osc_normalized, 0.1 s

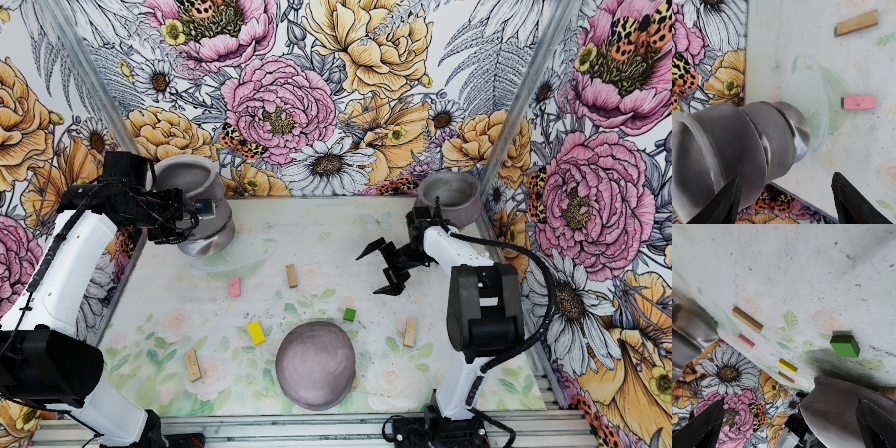R 349 -185 123, 9 70 -70, -75 -42 -52, 93. L 416 239 285, 53 -29 -79, -84 -8 -54, 67. Camera -121 -67 862, 66 -4 -75, -6 -100 0

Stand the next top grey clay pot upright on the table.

[0.070, -0.014, -0.002, 0.007, 0.138, -0.165, -1.00, 0.076, 0.053, 0.048, 0.064, -0.008, 0.017, -0.40]
